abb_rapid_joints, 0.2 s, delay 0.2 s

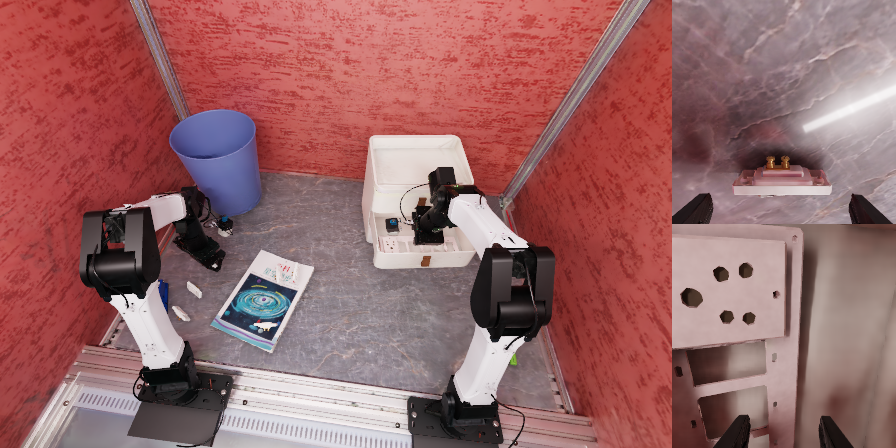R joints 7 110 90 -53 -8 -90, 425 -225 127, 28 17 -94, 94 13 31, 39. L joints 12 111 73 -54 0 40, 329 374 36, -3 0 -100, -48 -88 2, 79. Camera -114 -32 821, 62 4 -78, 10 -99 2
T_ROB_R: MoveAbsJ [7.3,109.6,90.4,-52.8,-8.3,-89.9], vmax, fine, tool0;
T_ROB_R: g_MoveTo 38.9;
T_ROB_L: MoveAbsJ [12.3,110.7,73.3,-54.4,0.1,40.3], vmax, fine, tool0;
T_ROB_L: g_MoveTo 78.9;

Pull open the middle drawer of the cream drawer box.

T_ROB_R: MoveAbsJ [7.8,112.3,89.9,-50.7,-7.8,-88.9], vmax, fine, tool0;
T_ROB_R: g_MoveTo 39.7;
T_ROB_L: MoveAbsJ [12.2,108.2,74.2,-56.7,0.2,40.4], vmax, fine, tool0;
T_ROB_L: g_MoveTo 78.7;
